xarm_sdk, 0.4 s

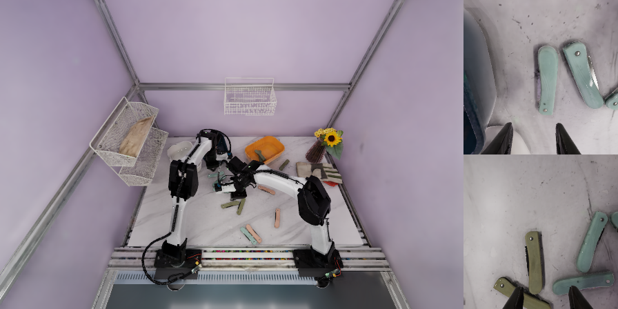R 262 74 90, -4 40 -92, 98 19 3, 39. L 443 181 71, 2 0 -100, -96 -26 -2, 39. Camera -120 68 885, 63 0 -78, 0 -100 0
right.set_servo_cartesian([262.1, 73.6, 89.6, 177.9, -23.3, 101.6])
right.set_gripper_position(347)
left.set_servo_cartesian([443.3, 180.8, 71.3, -178.6, -0.1, -74.8])
left.set_gripper_position(347)

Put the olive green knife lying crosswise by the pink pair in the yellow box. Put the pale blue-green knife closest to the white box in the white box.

right.set_servo_cartesian([240.6, 82.3, 60.9, 180.9, -23.9, 106.0])
right.set_gripper_position(348)
left.set_servo_cartesian([437.4, 180.0, 59.0, -179.8, 0.7, -76.0])
left.set_gripper_position(355)
